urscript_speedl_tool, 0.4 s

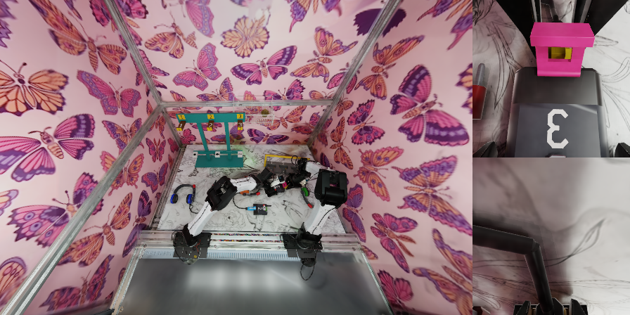R 335 854 426, -40 92 -5, 14 0 -99, 27. L 247 852 414, 70 71 11, 15 0 -99, 85. Camera 872, -2 78 63, 100 2 0

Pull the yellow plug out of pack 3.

speedl(in_tool([0.000, 0.000, 0.000, 0.00, 0.00, 0.00]), a=5) # right
rq_move(235) # right
speedl(in_tool([0.000, 0.001, 0.020, 0.00, 0.00, 0.00]), a=5) # left
rq_move(14) # left
